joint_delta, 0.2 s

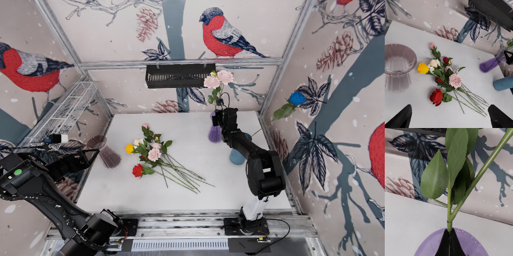R joints 10 99 68 18 -2 -8, 529 -200 238, 95 22 -24, 25 -96 11, 4. L joints 57 59 79 -88 60 34, 205 347 336, 82 -33 -47, -9 -88 46, 94. Camera -120 -74 871, 64 1 -77, -1 -100 -2

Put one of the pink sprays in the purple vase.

R494482457557490497496 L500500500500500500501
